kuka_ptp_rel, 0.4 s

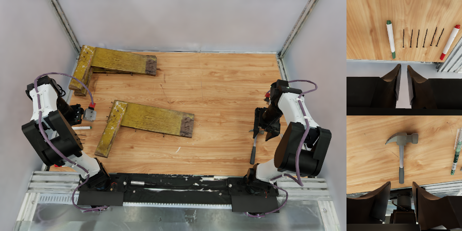R joints -13 84 57 -64 0 1, 197 -348 84, -2 1 -100, -25 -97 0, 45. L joints 32 89 68 -73 5 118, 216 462 109, -2 -10 -99, -100 -7 3, 11. Camera -179 6 934, 48 2 -88, 3 -100 -1

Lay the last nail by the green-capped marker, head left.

R: GRIP(45.1)
L: PTP_REL {A1 0.01, A2 -0.08, A3 0.10, A4 -0.03, A5 0.00, A6 0.01}
L: GRIP(10.9)
